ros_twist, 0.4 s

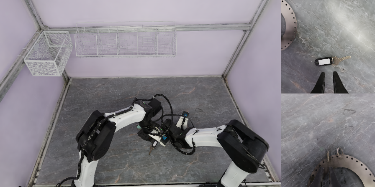R 320 -168 38, 70 -31 -64, -42 -91 -2, 12. L 240 -7 62, -21 -28 -94, -73 68 -4, 13. Camera -119 62 871, 64 -1 -77, -2 -100 0

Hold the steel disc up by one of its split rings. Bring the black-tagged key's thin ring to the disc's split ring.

right_twist: {linear: {x: 0.000, y: 0.000, z: 0.000}, angular: {x: 0.01, y: 0.00, z: 0.00}}
right_gripper: {position: 0.012}
left_twist: {linear: {x: 0.001, y: 0.000, z: 0.001}, angular: {x: 0.01, y: 0.00, z: 0.01}}
left_gripper: {position: 0.012}
